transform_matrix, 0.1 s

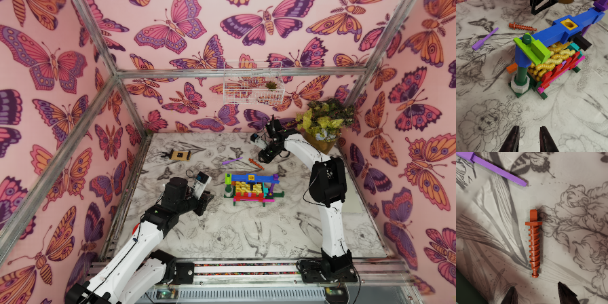R 484 -107 89, 25 28 -93, 76 -65 0, 34. L 240 143 169, 55 -60 -58, -66 -74 13, 22. Camera -120 61 885, 63 1 -78, -1 -100 -2
right matrix: 0.605 0.756 0.251 0.484 0.701 -0.655 0.283 -0.107 0.378 0.005 -0.926 0.089; gripper: 0.034
left matrix: 0.508 -0.663 0.550 0.240 -0.311 -0.736 -0.601 0.143 0.804 0.135 -0.580 0.169; gripper: 0.022

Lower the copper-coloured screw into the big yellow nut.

right matrix: 0.611 0.761 0.218 0.484 0.714 -0.649 0.264 -0.107 0.342 -0.005 -0.940 0.067; gripper: 0.035
left matrix: 0.319 -0.785 0.531 0.235 -0.296 -0.614 -0.731 0.137 0.900 0.076 -0.429 0.186
